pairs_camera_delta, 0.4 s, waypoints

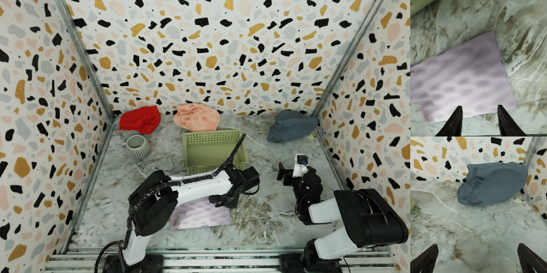R 369 121 908, 8 -58 81, 100 1 -9, 94. L 57 245 831, -13 45 88, 95 30 -2, 41. Camera 881, 1 -64 -77

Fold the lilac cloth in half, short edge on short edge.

R: position x=+0 y=+0 z=+0 | L: position x=+24 y=+8 z=+26 rotation rx=-12.1 ry=-7.1 rz=-21.9
